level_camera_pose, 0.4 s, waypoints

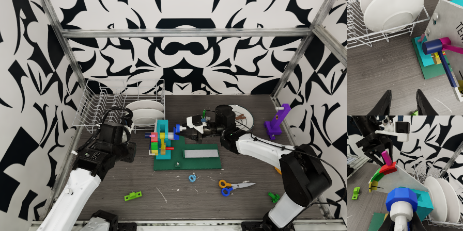R 28 643 442, -99 13 3, -1 -28 96, 18. L -163 675 386, 16 77 62, 97 0 -25, 33. Camera 887, 1 78 63, 100 -1 0
R507661360401513503499472596018 L459669347516577562597500475033

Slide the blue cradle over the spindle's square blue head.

R507664361401513503499472596003
